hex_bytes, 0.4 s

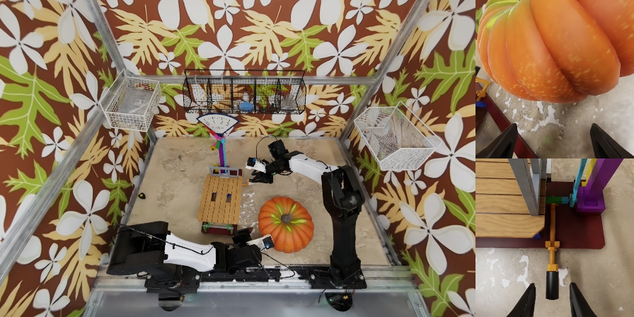R 80 797 523, -67 74 8, 9 -2 100, 34. L 66 814 247, 48 61 62, 39 49 -78, 74. Camera 881, 0 78 63, 100 0 0

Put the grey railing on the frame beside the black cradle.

7FC7FA81E7FF7F68089EE80080080080080080030F
